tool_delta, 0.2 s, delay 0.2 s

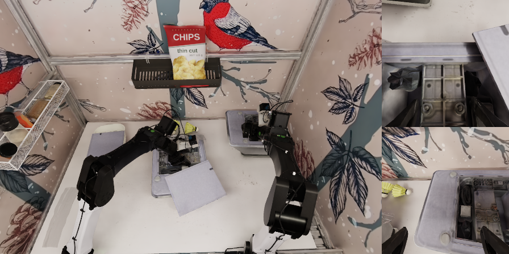R 269 676 609, -18 54 82, 98 14 13, 89. L -25 780 520, 64 77 6, 9 0 -100, 64. Camera 900, -1 74 67, 100 1 0

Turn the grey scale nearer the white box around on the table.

L499498500501499500453
